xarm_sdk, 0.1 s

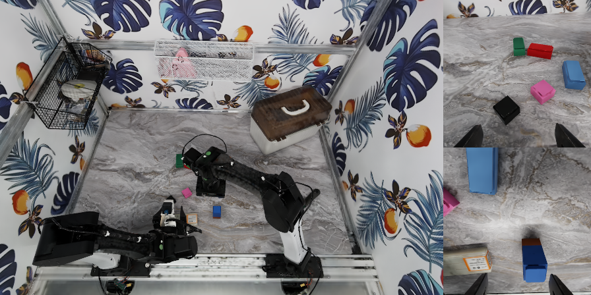R 232 -4 107, -3 0 -100, -6 -100 1, 56. L 182 143 80, 94 4 -34, 3 -100 -4, 68. Camera -123 -25 946, 57 -2 -82, 1 -100 2
right.set_servo_cartesian([231.7, -4.1, 106.8, 179.6, 1.9, -3.4])
right.set_gripper_position(509)
left.set_servo_cartesian([181.9, 142.5, 80.1, -173.6, -69.7, -4.2])
left.set_gripper_position(626)

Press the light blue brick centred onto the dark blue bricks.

right.set_servo_cartesian([291.2, 18.4, 90.9, 179.5, 2.1, -7.5])
right.set_gripper_position(507)
left.set_servo_cartesian([182.0, 142.7, 80.2, -173.5, -69.7, -4.4])
left.set_gripper_position(622)
